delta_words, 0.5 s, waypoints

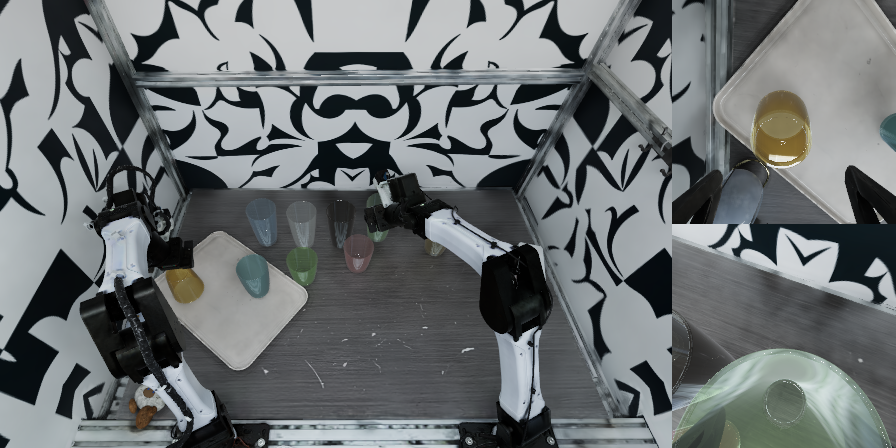R 129 763 655, -29 71 64, 91 0 41, 80. L -401 750 473, -4 97 23, 99 1 14, 89. Camera 894, 0 78 63, 100 0 0

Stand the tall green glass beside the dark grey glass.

R right 1 down 31 near 5 tipnear 1 close 24 L right 0 open 1
